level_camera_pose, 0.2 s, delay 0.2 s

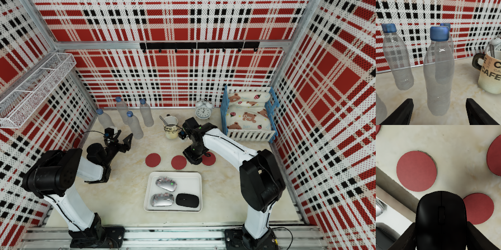R 26 697 376, -13 98 14, 75 1 66, 54. L -331 666 490, 33 6 94, 94 0 -33, 65. Camera 796, 0 77 64, 100 0 0
R506674344487598514575501566054 L417667372533506594594500467065

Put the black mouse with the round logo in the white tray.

R495676321470593521554498584013
